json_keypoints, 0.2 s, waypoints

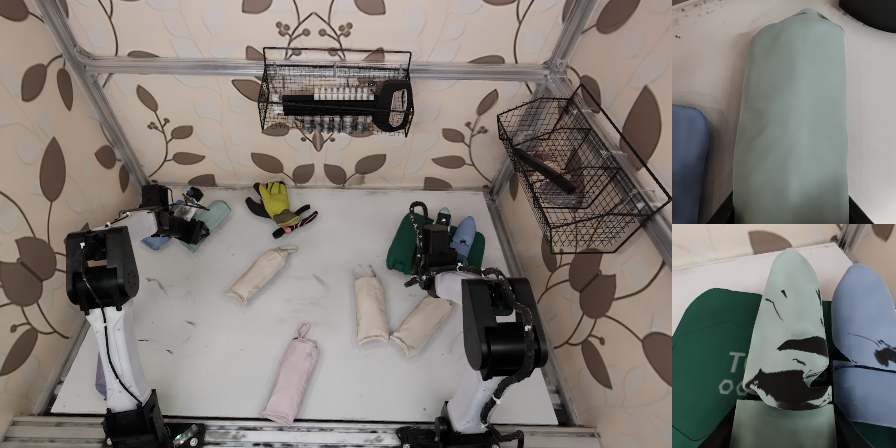R 451 -323 71, 76 -25 -59, -31 -95 1, 51. L 546 345 21, 54 -26 -80, -42 -91 1, 50. Camera -142 -67 885, 64 1 -77, 2 -100 0
{"right": {"points": [359.7, -292.9, 142.1, 462.3, -289.1, 70.4, 440.4, -357.2, 71.1]}, "left": {"points": [481.2, 376.2, 116.7, 531.5, 313.0, 21.2, 561.1, 376.6, 20.5]}}

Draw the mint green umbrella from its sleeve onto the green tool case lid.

{"right": {"points": [360.0, -292.8, 146.6, 464.4, -283.0, 74.7, 438.7, -363.0, 75.5]}, "left": {"points": [481.4, 375.3, 121.5, 527.5, 303.0, 26.3, 565.6, 384.8, 25.3]}}
